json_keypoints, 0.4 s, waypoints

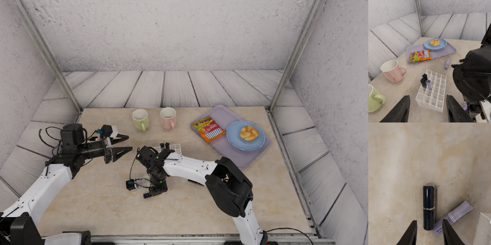R 222 74 58, -4 29 -96, 96 28 5, 33. L 320 161 249, 41 -88 -25, -91 -40 -10, 46. Camera -129 -57 884, 66 0 -75, 0 -100 0
{"right": {"points": [226.2, 39.0, 173.1, 196.3, 66.9, 57.2, 247.2, 81.5, 59.7]}, "left": {"points": [270.7, 265.8, 279.2, 290.1, 147.4, 246.1, 350.2, 173.8, 252.5]}}

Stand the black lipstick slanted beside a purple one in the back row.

{"right": {"points": [231.2, 46.1, 136.2, 197.1, 67.8, 20.3, 247.1, 82.2, 19.9]}, "left": {"points": [270.5, 265.7, 279.4, 290.0, 147.3, 246.1, 350.1, 173.9, 252.6]}}
